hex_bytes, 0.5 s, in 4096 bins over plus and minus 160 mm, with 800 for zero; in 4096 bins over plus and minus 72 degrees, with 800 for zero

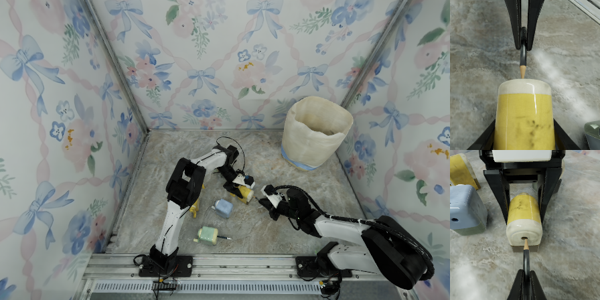R 163 813 364, -69 52 50, 59 1 81, 6. L 84 829 419, 57 71 -41, -58 -1 -82, 47. Camera 882, 0 78 63, 100 0 0

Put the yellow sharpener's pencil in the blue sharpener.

8725C67D581D84B7D2FFF8B57F6733843806841371
